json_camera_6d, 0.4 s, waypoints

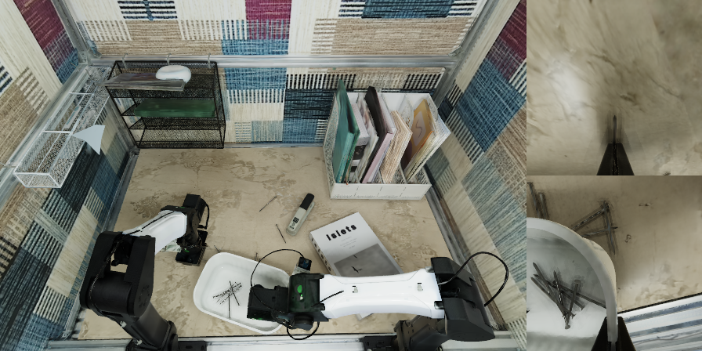R 60 331 742, -5 38 92, 94 33 -9, 5. L -203 255 911, 1 62 78, 19 -77 61, 2. Camera 886, 0 -62 -78
{"right": {"position": [0.060, 0.331, 0.742], "rotation": [0.342, -0.862, 0.374, 0.939, 0.333, -0.091], "gripper": 0.005}, "left": {"position": [-0.203, 0.255, 0.911], "rotation": [-0.982, -0.145, 0.125, 0.191, -0.770, 0.609], "gripper": 0.002}}

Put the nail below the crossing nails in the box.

{"right": {"position": [0.060, 0.331, 0.742], "rotation": [0.343, -0.862, 0.372, 0.938, 0.334, -0.091], "gripper": 0.000}, "left": {"position": [-0.203, 0.234, 0.879], "rotation": [-0.983, -0.141, 0.116, 0.183, -0.761, 0.623], "gripper": 0.000}}
